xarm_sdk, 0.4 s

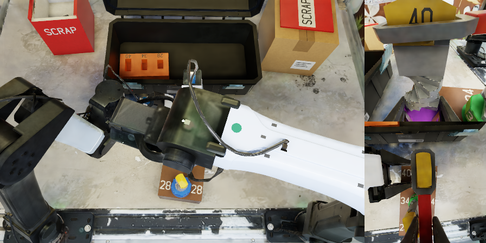R 169 -23 205, 37 -11 -92, -7 -99 9, 16. L 240 -14 106, -2 -99 -11, -100 2 -2, 42. Camera 4 9 721, 35 -2 -94, -1 -100 2
right.set_servo_cartesian([168.7, -23.3, 205.3, 174.5, -22.1, -1.7])
right.set_gripper_position(146)
left.set_servo_cartesian([240.3, -14.4, 106.2, -169.6, -83.8, -101.3])
left.set_gripper_position(387)

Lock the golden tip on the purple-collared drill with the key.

right.set_servo_cartesian([172.1, -15.4, 214.0, 180.0, -22.8, -7.9])
right.set_gripper_position(0)
left.set_servo_cartesian([239.7, -13.3, 103.8, -177.0, -83.3, -93.5])
left.set_gripper_position(234)
